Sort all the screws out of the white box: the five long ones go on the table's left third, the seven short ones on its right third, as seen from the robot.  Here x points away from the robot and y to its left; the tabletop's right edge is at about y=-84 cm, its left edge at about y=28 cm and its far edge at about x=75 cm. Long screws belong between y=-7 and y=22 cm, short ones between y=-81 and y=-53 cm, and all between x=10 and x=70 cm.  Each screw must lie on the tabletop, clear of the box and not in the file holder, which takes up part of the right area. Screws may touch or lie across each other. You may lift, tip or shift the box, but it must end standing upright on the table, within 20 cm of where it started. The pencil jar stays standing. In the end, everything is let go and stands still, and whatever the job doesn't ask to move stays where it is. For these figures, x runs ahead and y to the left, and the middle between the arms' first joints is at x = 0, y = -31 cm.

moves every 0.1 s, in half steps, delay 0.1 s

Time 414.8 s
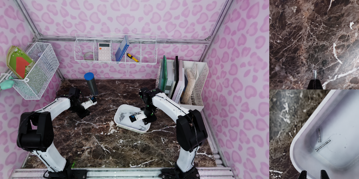C550 R519694346485598484462509592018 L423707368522595522569500428003

R466506501501478504500 L465516499
R468508501499480504500 L467518497
R472506500499482504500 L473516498499500496499
R474504504501486504500 L481516497
R474502504501486504500 L485516494
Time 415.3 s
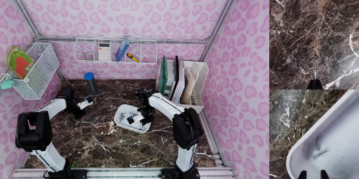C550 R515696346486597482454510588018 L417709369522595524570502429003

R476502504501488504500 L485514494497500496499
R476502504501488504500 L485514494
R476504504501488504500 L483514493
R476502504501490504500 L487514492
R479500505501490504500 L493512493
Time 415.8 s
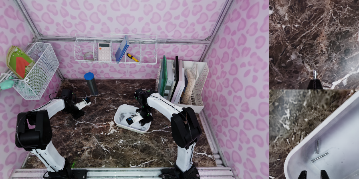C550 R513697345486597481451510586018 L414710369522594524571502429003

R483498505503492504500 L499508492
R485498504503494504500 L501508494
R485498504501494504500 L501506492
R485498504501494504500 L501506492
R486498504501494504500 L501506492
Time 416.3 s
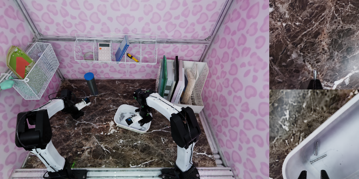C550 R512697346486597481449509586018 L413711369523594524570501429003

R492500501 L501504494
L501504496
L501502496
hold
hold
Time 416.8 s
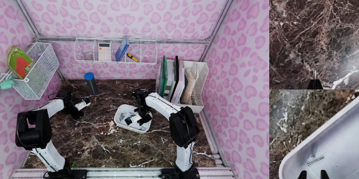C550 R511697346485597481447508585018 L414711368524594523570500429003

hold
hold
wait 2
R506526497500492500500 L500504500
R512552496500482498500 L500510500
R513572494500484498500 L500514502
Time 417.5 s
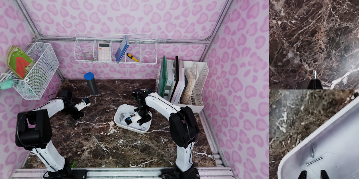C550 R511699347485597481445507583018 L414712367524595522570499429003

R513578494500488498500 L499514506
R510566498 L497512509
R505542505 L497506509
R505534505 L497506509
R507532503 L500506510
